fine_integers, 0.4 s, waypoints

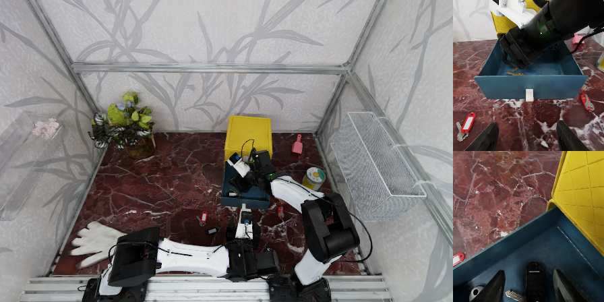R 383 -99 115, 45 59 -67, 78 -62 -3, 55. L 189 -119 147, 94 -7 -35, -8 -100 -1, 64. Camera -108 -49 898, 63 -1 -78, 0 -100 1
38322,-9941,11464,-23285,-11053,-10100,5455,18878,-11895,14695,25448,-1128,17744,6437

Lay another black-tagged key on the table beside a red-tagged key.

39265,-10030,10871,-23567,-10881,-10410,5560,18877,-11870,14686,25452,-1133,17745,6435
